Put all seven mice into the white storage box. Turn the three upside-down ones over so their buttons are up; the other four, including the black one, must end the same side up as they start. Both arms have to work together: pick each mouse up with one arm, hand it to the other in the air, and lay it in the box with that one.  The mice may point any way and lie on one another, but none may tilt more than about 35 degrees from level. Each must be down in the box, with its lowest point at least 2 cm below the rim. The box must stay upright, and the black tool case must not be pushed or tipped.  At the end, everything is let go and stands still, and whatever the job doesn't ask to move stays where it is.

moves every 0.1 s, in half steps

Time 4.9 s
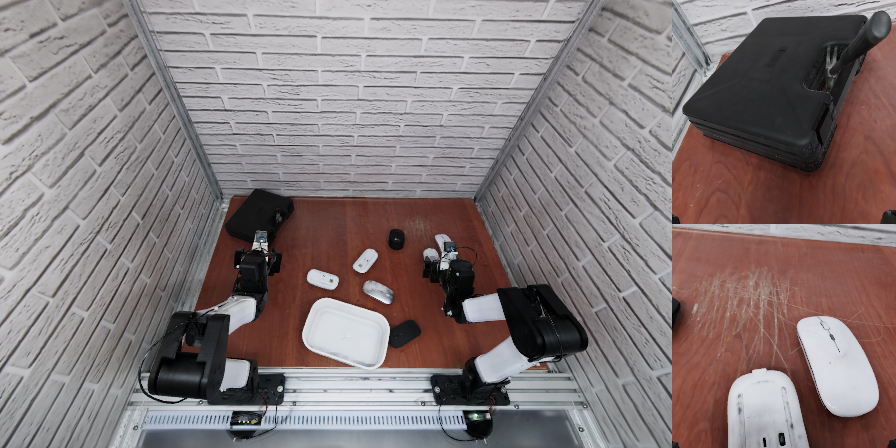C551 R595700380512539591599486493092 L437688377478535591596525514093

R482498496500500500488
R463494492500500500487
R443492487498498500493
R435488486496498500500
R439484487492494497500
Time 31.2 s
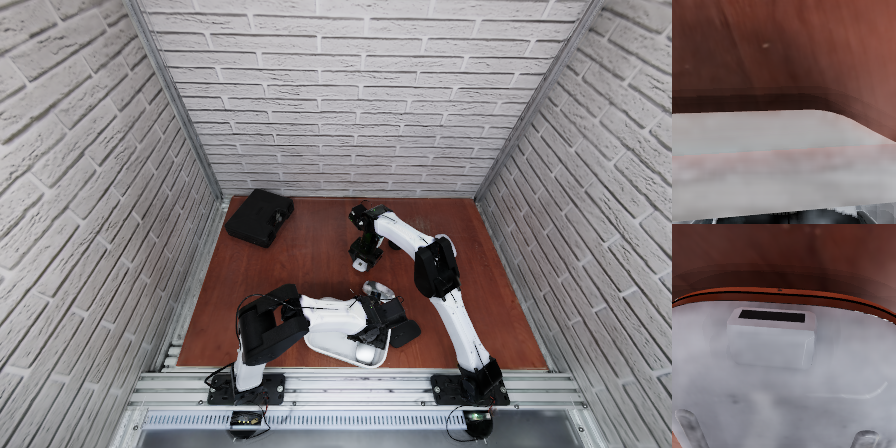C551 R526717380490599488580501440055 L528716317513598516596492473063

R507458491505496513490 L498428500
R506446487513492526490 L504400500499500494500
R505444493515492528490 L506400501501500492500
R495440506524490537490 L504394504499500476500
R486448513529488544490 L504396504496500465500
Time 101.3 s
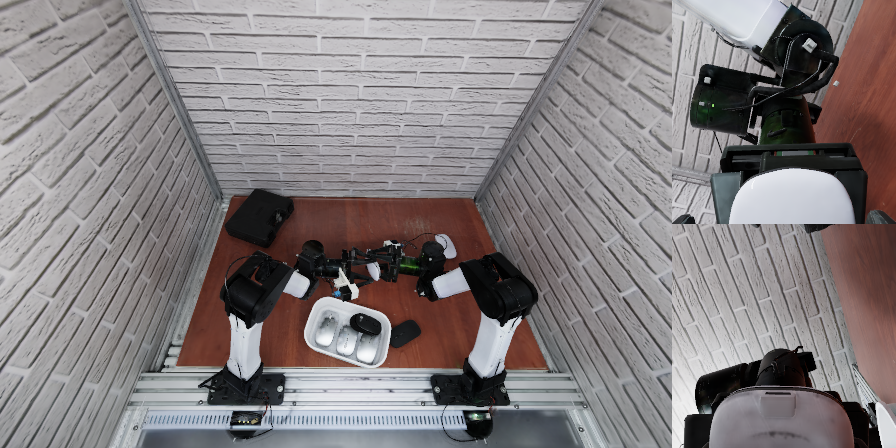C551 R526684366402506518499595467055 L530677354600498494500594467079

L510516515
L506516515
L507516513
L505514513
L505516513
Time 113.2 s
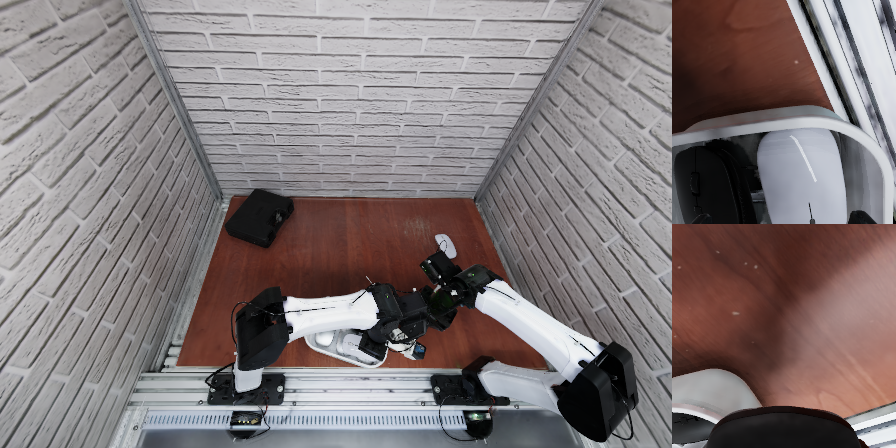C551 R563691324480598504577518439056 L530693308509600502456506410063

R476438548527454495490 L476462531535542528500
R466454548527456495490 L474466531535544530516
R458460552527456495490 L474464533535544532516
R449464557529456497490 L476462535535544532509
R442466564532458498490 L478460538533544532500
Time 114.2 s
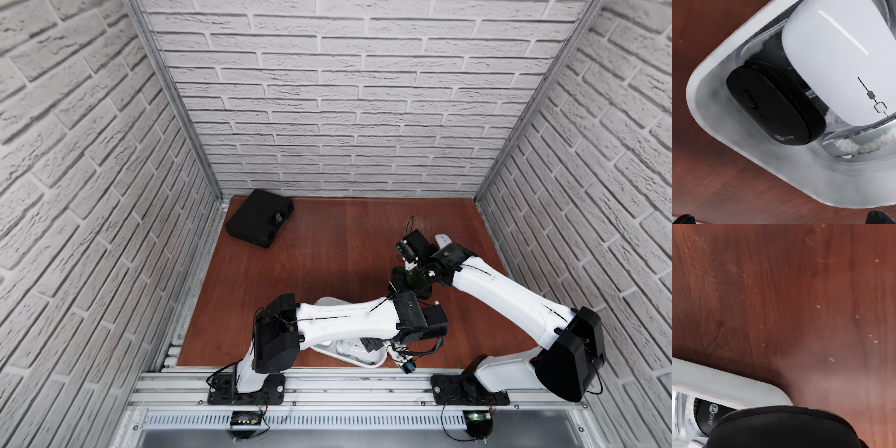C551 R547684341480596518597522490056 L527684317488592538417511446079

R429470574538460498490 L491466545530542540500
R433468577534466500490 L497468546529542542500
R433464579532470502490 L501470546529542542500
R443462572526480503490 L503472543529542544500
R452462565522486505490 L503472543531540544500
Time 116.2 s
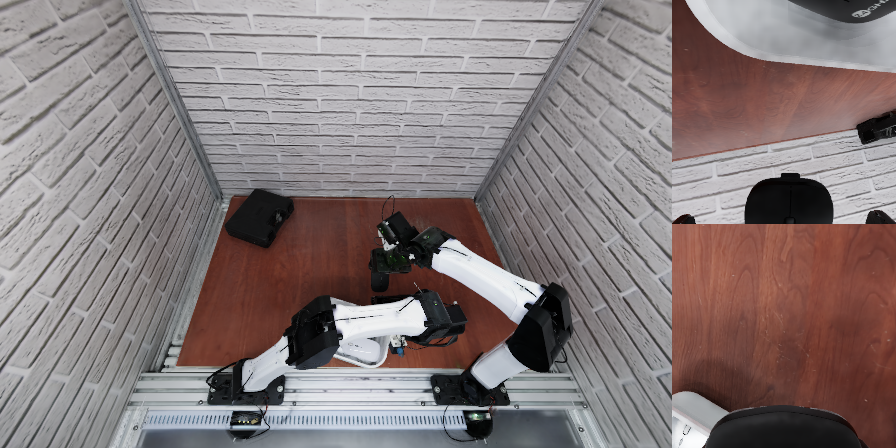C551 R535679358475592531597521514056 L537681334478570567402484485079

L496484520507502507500
L494484517507502507500
L492486515505502507500
L491490511503500506500
L493494505
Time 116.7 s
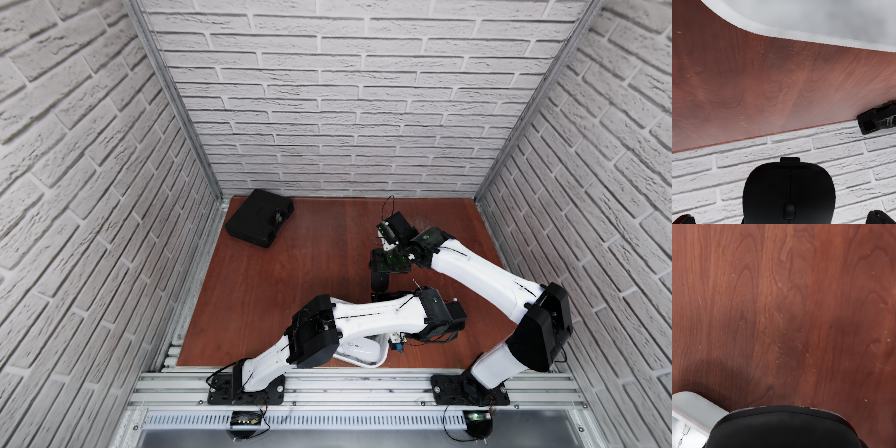C551 R535679358475592531597521514056 L537679337477568570403483485079

L496498500
L496502498
L498502498
hold
hold
L496506516504502500500
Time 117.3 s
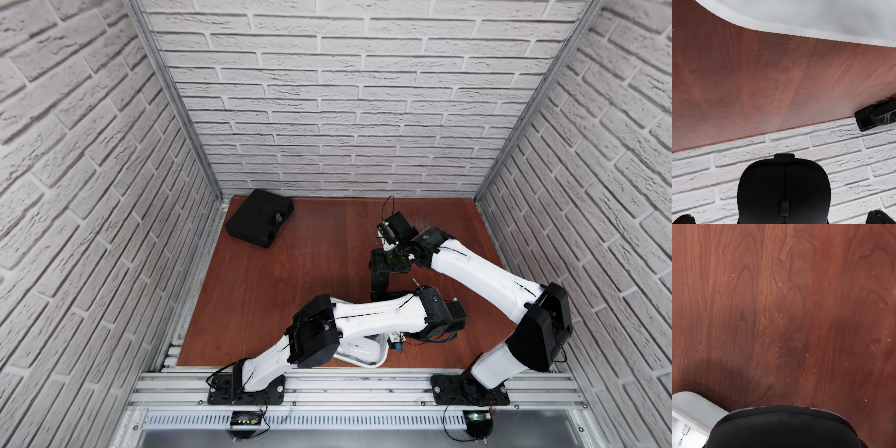C551 R535679358475592531597521514056 L537679337476567570403481485079

L492508531508502501500
L489510541510502501500
L494500536509502495500
L500490532507502491500
L505484525507504489500
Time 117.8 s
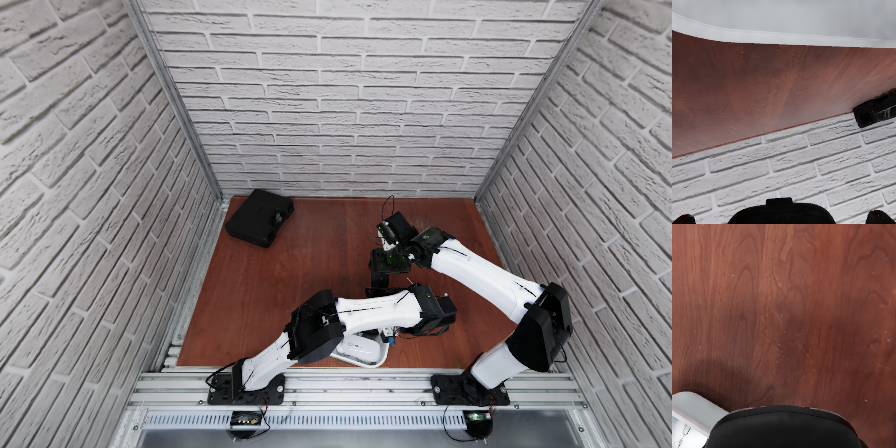C551 R535679358475592531597521514056 L534685343473564572404476485079

L505476525505502489500
L501476522505502489500
L501474522505500489500
L500474520505502489500
L500474520503502488500
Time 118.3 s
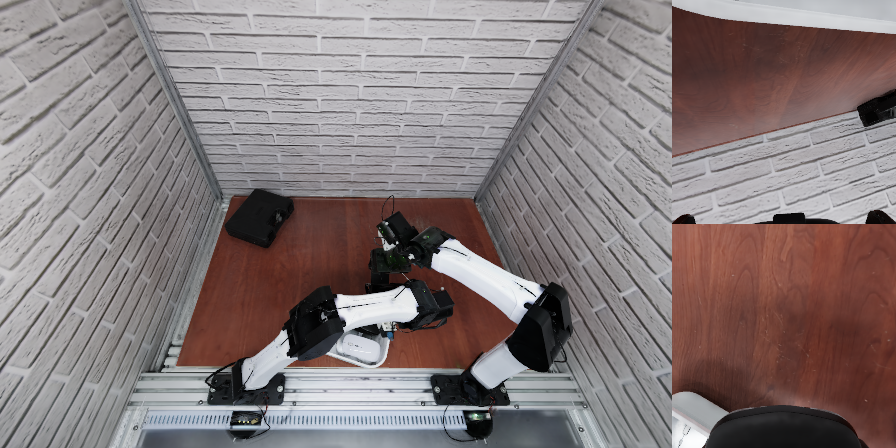C551 R535679358475592531597521514056 L534686346473564572404476486079

L500474516503502490500
L503470510503500488500
L504470504503500488500
L504470502503500488500
L504470502505500489500
L504470502505500489500
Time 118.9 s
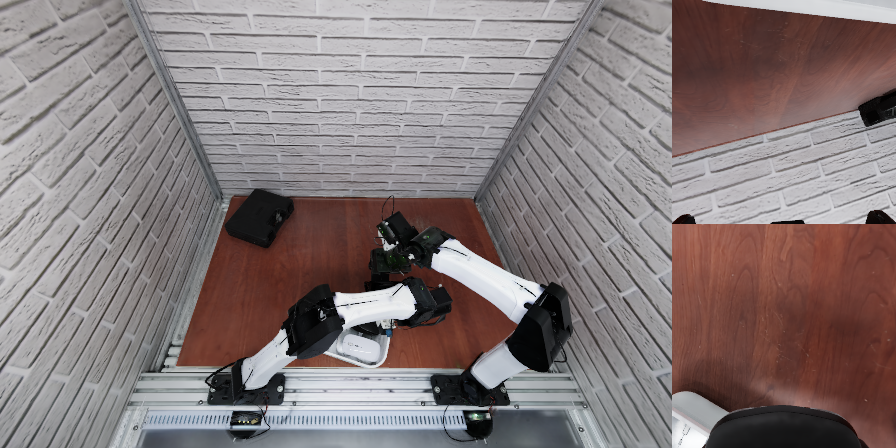C551 R535679358475592531597521514056 L534685348474564572404477486079

L504472502503500488500
L502480502503500492500
L500494500
L498506500
L498510500
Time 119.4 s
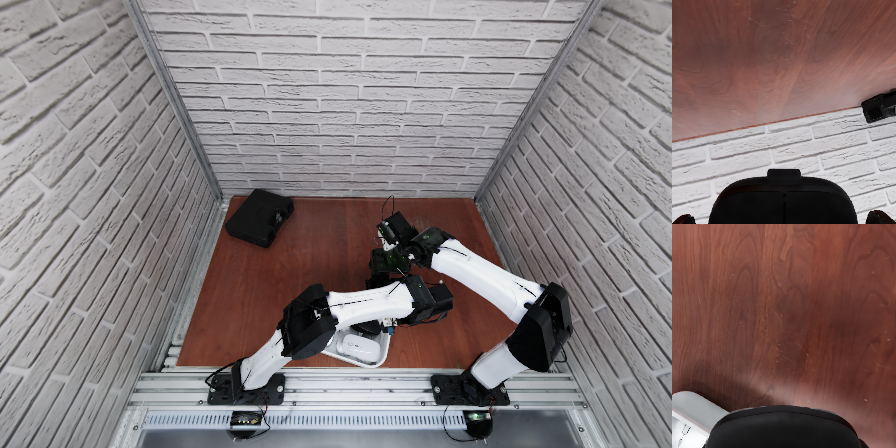C551 R535679358476592531597521514056 L534681348477564573403482486079

L498506500
hold
L500504500
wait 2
L500502500500500502461
L500502500500500502461
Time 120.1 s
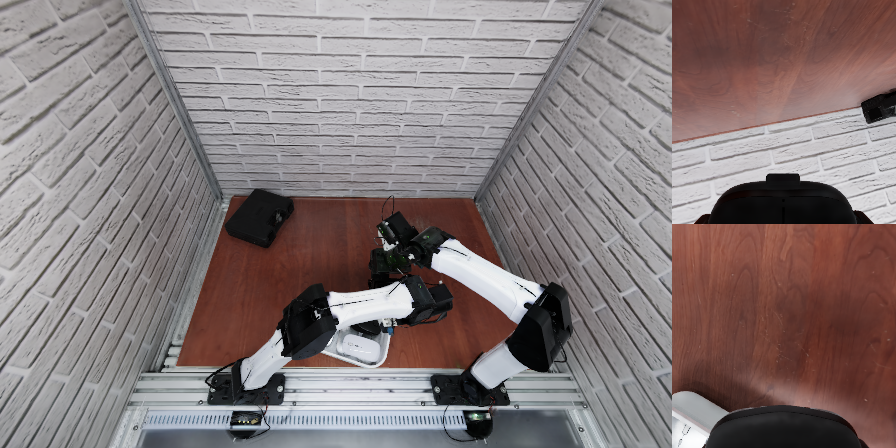C551 R535679358476592531597521514056 L534682348477564573403482486058

L500502500500500502480
L500502500500500500486
L500502500500500500486
L500502500500500500486
R500500500500500500522
R500500500500500500522
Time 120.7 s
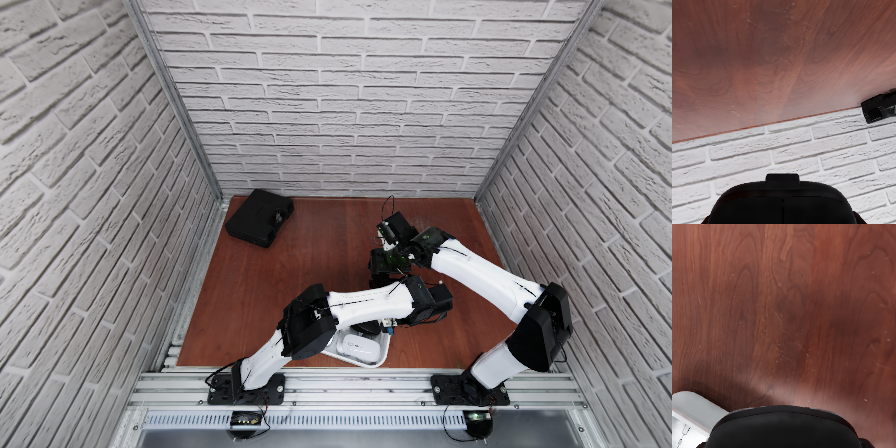C551 R535679358476592531597521514068 L534682348477564573403482486055

R500500498500500500517
hold
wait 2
R506482501
R510462503
R515436508
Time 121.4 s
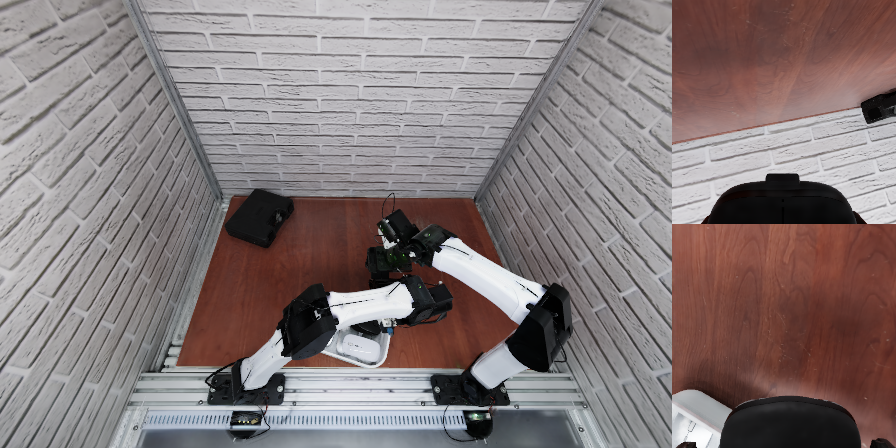C551 R534675358475591532597522514077 L534682348477564573403481486055

R521422510
R526440505
R539452509495500493500
R551462512493498491500
R560464521497498494500
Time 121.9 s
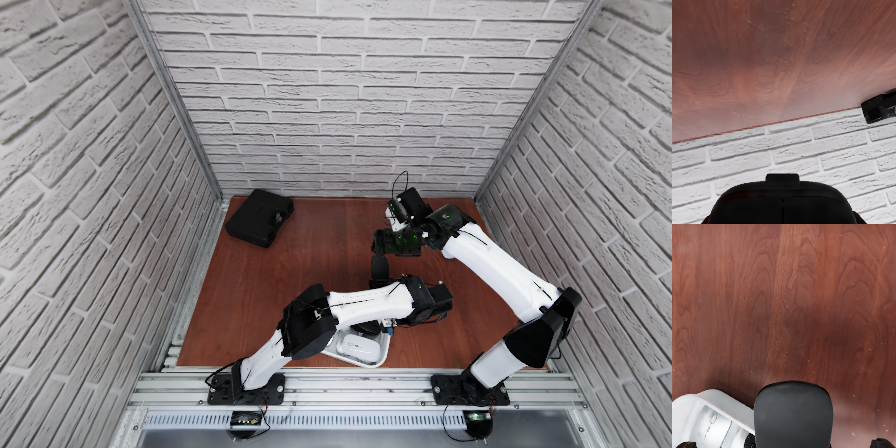C551 R538660362474590535596523513077 L534682348477564573403482486055

R564468523
R566480522500496496500
R566486522502496498500
R568496524506496499500
R568496524508494499500
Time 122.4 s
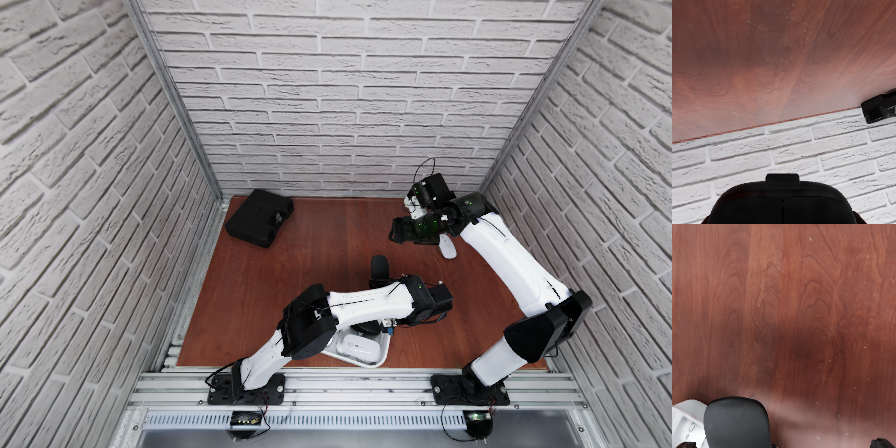C551 R551656369476590537597522511077 L534682348477564573403482486055

R568500524510494499500
R566502524514494502500
R564508525516494502500
R561510527518494502500
R559512529518494502500
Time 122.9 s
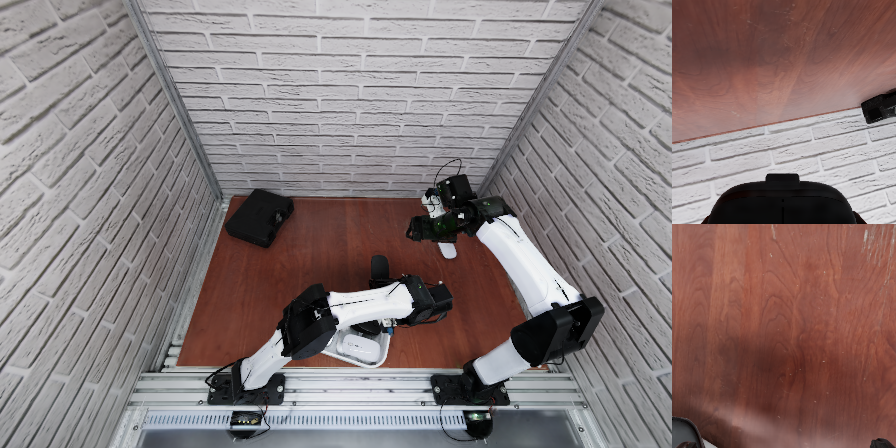C551 R564659374476588540597521511077 L534682348477564573403482486055

R557514531520494500500
R557518531520494500500 L489512493
R555518530522494501500 L478524485
R555520530524494499500 L468524478497488494490
R555520530524494499500 L471502476496476479490
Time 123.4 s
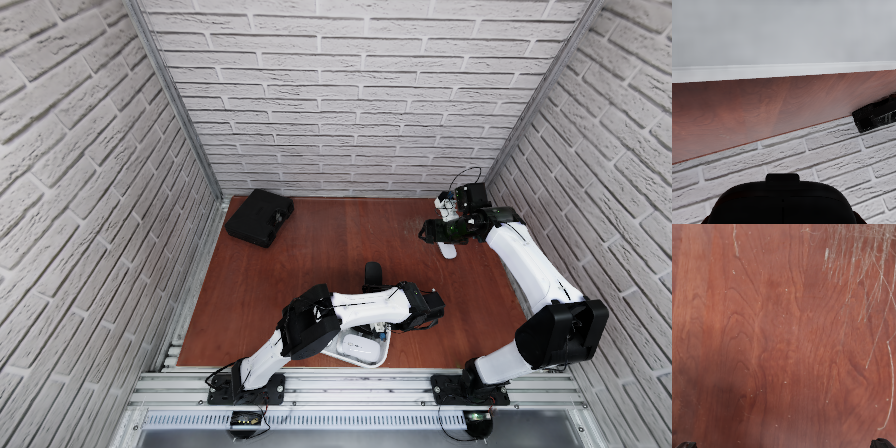C551 R576667378477586546597519512077 L530689346472564572404476484055

R553520530525494497500 L478484477498464466490
R553520532525494497500 L473486473492458465490
R553522532525494495500 L469490470490454465490
R551524530527494495500 L469488472488450464490
R551526530527496495500 L471486472488448464490
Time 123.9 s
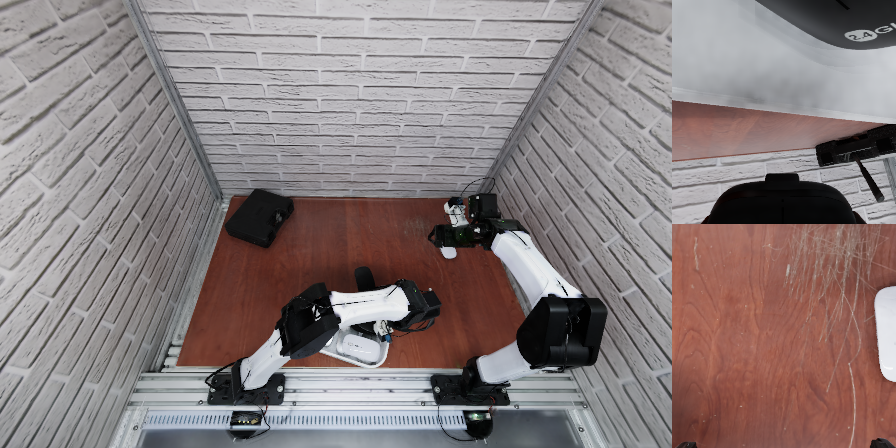C551 R587675383480582553598516513077 L525691343467571563408491462055

R551528530525496493500 L471486471488448464490
R552524534527496493500 L471488469486448464490
R552526536527496491500 L470490466486448464490
R552534534525498491500 L470488466486446464490
R553542532521498488500 L468488464486446466490
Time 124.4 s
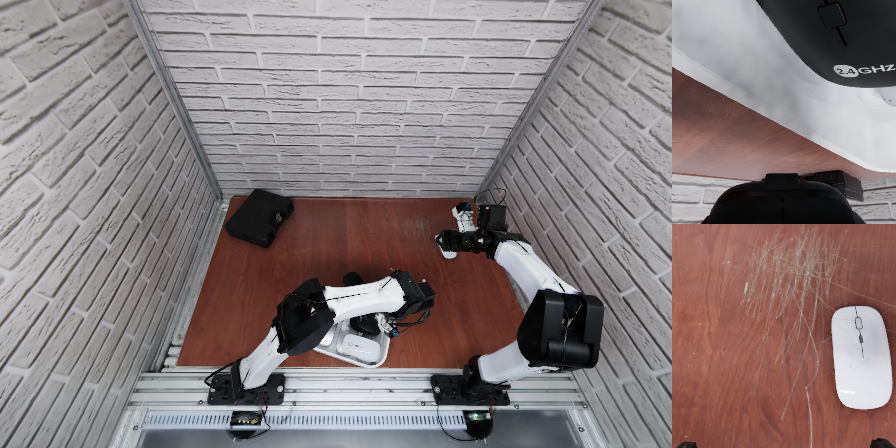C551 R597682387484577562599510514077 L520692340465580548422504437055

R552546534519498488500 L468492462486448468490
R554548534519498488500 L468496460484448468490
R555546532519498488500 L468496460484448468490
R555546532519498488500 L472494463486448466490
R555542532517498490500 L478494463486448464490
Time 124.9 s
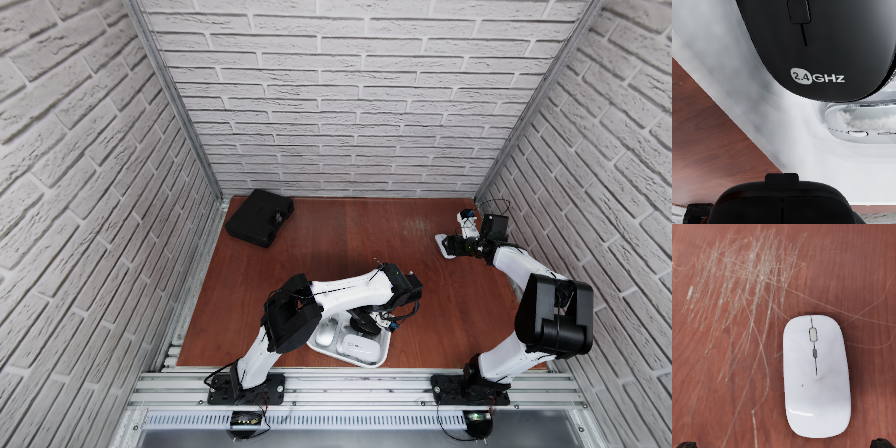C551 R607693392490573568599502513077 L513693336466588532445509417055

R551538532515496494500 L486496466488450464490
R537526524511496495500 L495494473489460471490
R532522520508496497500 L497496473491468475490
R528516519508496497500 L495498471493474477490
R530514520508496499500 L489498471492478479490
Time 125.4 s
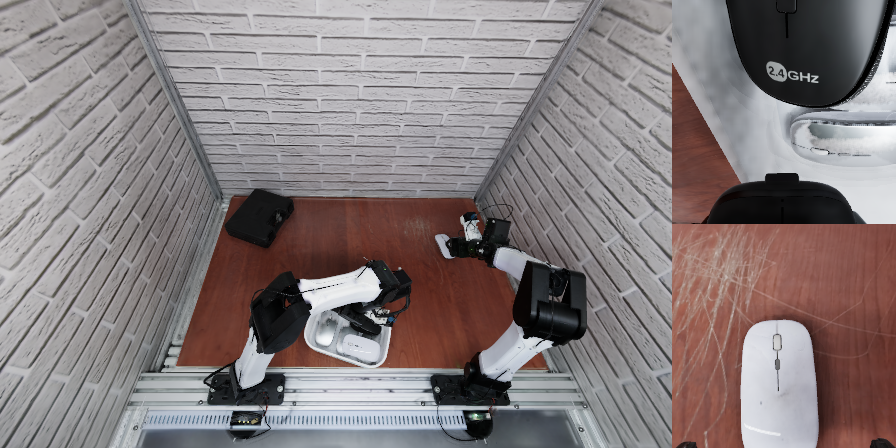C551 R613699396491572569599500513077 L509695332470593522464510407055

R530510520508498499500 L493494475494480481490
R524500519508496499500 L502492482496484481490
R520496518508496497500 L504494484496488485490
R520496518508496499500 L502498484495490487490
R522498517506498499500 L500500484497492490490
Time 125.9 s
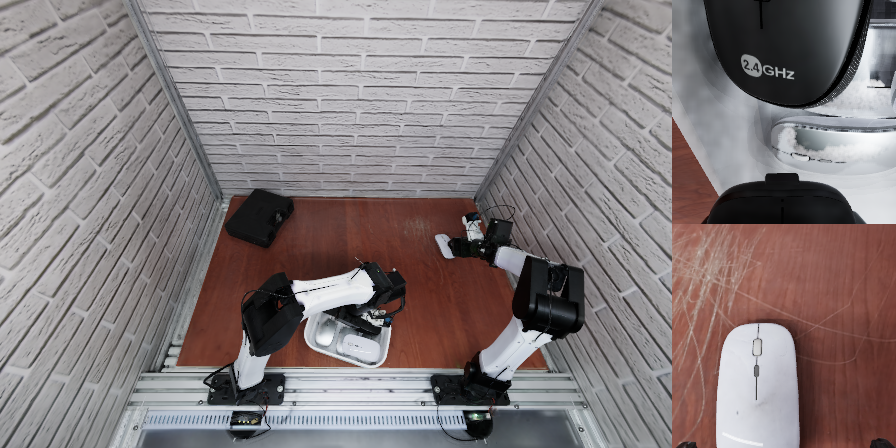C551 R617701398491571570599500514077 L506697330473594519469510405055

R522502517 L498500484497494490490
R520502514 L500496486497494490490
R517500512506498499500 L503492488497494490490
R513498508 L507488491497494488490
R511494507506498499500 L507488491497494490490
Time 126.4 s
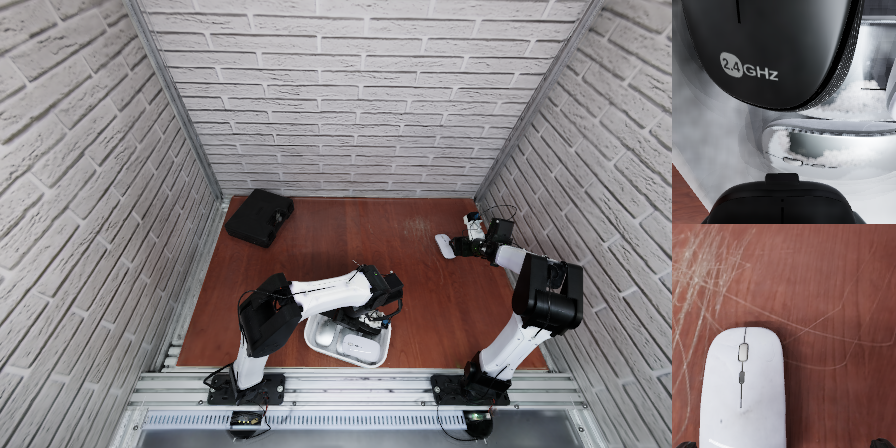C551 R618702399491571570599499513077 L505698329473594519470511405055

R509494507 L507488491497494490490
R509496505 L507488491497494490490
R509496505 L507488491497496492490
R509498505 L505488493499496492490
R506500503 L503494494
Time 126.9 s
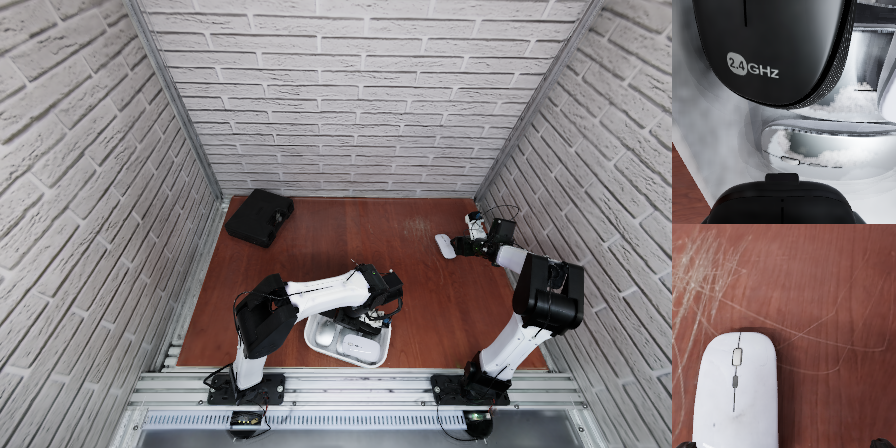C551 R620702400491569571599499514077 L506697328476595518472511405055

L500498496
hold
hold
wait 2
L502518500
L502534500
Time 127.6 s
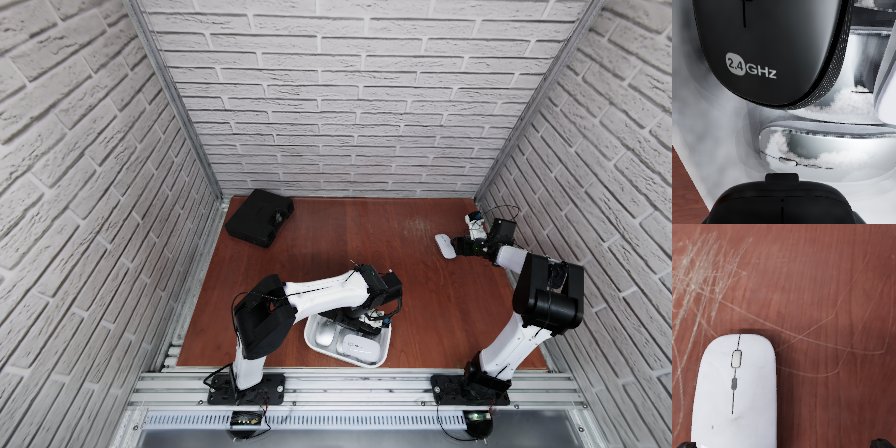C551 R620701400491569572599499514077 L506697328477596518473511404055

L502530500
L504534502
L508536503
L504540502
L504532502
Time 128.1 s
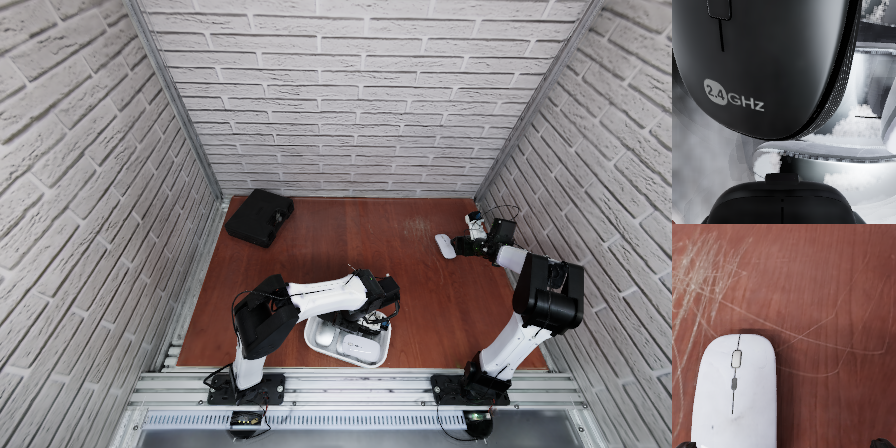C551 R620701400491569572599499514077 L506702328478596519473512405055

L506532503
L504532502
L502536500497500506490
L498536500497500506490
L500536500497500506490
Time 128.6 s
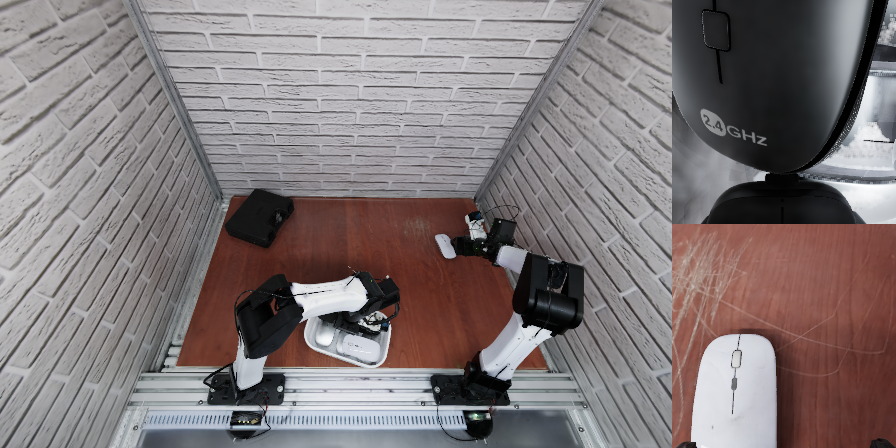C551 R620701400491569572599499514077 L506705328479596519473513405055

L498534500497500506490
L500530500497500506490
L498524500497500506490
L500522500
L500522500
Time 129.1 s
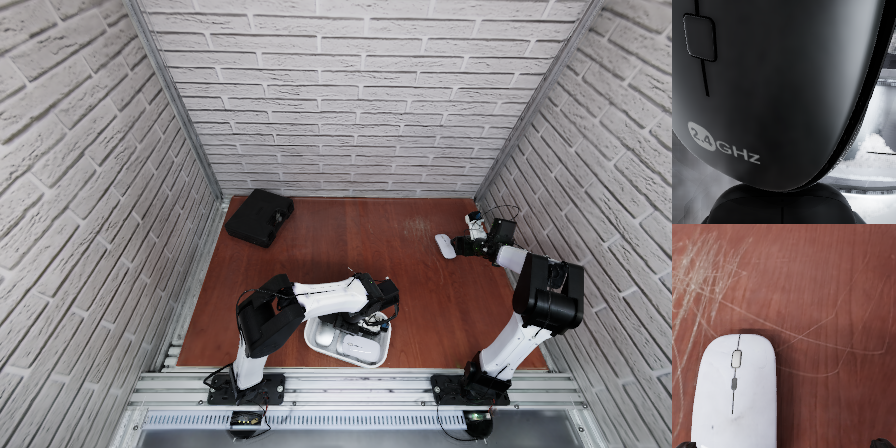C551 R620701400491569572599499514077 L506706328479596519473513405055

L498522500
L500522500
L500518500
L500510500
hold
